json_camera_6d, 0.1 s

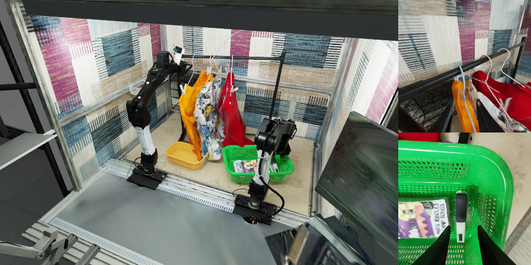R 443 135 1409, 2 66 75, 100 -4 2, 44. L -63 -392 1434, 73 -33 60, 68 48 -56, 35. Camera 969, 0 -85 -53
{"right": {"position": [0.443, 0.135, 1.409], "rotation": [-0.044, -0.754, 0.656, 0.999, -0.044, 0.016], "gripper": 0.044}, "left": {"position": [-0.063, -0.392, 1.434], "rotation": [0.100, -0.812, -0.574, 0.679, 0.478, -0.558], "gripper": 0.035}}

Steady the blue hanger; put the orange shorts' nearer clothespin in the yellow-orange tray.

{"right": {"position": [0.424, 0.112, 1.388], "rotation": [-0.032, -0.748, 0.663, 0.999, -0.029, 0.016], "gripper": 0.044}, "left": {"position": [-0.056, -0.405, 1.436], "rotation": [0.090, -0.801, -0.591, 0.688, 0.480, -0.545], "gripper": 0.035}}
